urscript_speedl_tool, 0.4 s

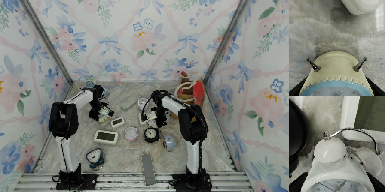R 94 848 469, -10 99 -2, -28 -1 96, 92. L -300 849 512, 0 100 1, -33 0 -95, 83. Camera 877, 1 78 63, 100 -1 0

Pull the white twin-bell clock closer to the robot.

speedl(in_tool([0.001, -0.001, -0.009, 0.01, 0.00, 0.00]), a=5) # right
rq_move(84) # right
speedl(in_tool([0.000, 0.000, 0.000, 0.00, 0.00, 0.00]), a=5) # left
rq_move(65) # left
